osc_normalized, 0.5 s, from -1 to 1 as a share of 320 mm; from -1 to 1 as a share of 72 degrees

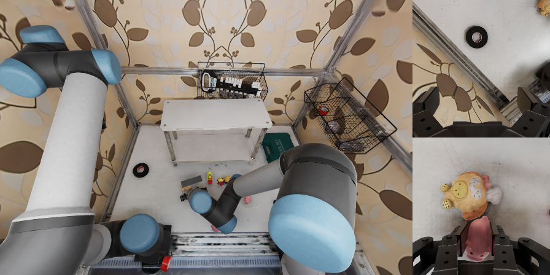R 215 145 42, 47 17 -86, 35 -94 0, 23. L 322 483 439, -1 0 -100, -68 -73 1, 85. Camera -132 81 880, 65 -1 -76, 0 -100 1

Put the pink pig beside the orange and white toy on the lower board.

[0.228, 0.006, 0.218, 0.007, -0.024, -0.061, 1.00, 0.000, 0.000, 0.000, 0.000, 0.000, 0.000, -1.00]
